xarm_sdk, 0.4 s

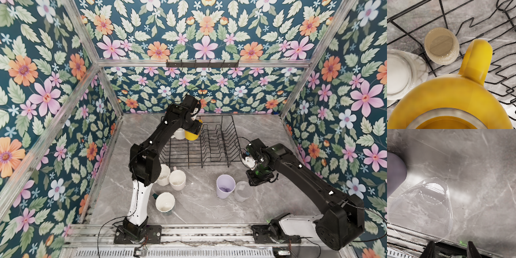R 187 -215 136, -2 4 -100, 35 -93 -4, 31. L 469 73 186, 41 -20 -89, -45 -90 0, 82. Camera -122 65 899, 63 -1 -77, 0 -100 0
right.set_servo_cartesian([186.6, -215.3, 136.4, -177.4, 0.3, 20.6])
right.set_gripper_position(272)
left.set_servo_cartesian([469.3, 72.7, 186.4, -179.8, -26.9, -26.6])
left.set_gripper_position(733)

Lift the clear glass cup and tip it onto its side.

right.set_servo_cartesian([184.7, -213.3, 86.8, -177.1, 0.1, 20.4])
right.set_gripper_position(266)
left.set_servo_cartesian([461.0, 73.9, 122.3, -179.5, -28.6, -26.8])
left.set_gripper_position(368)
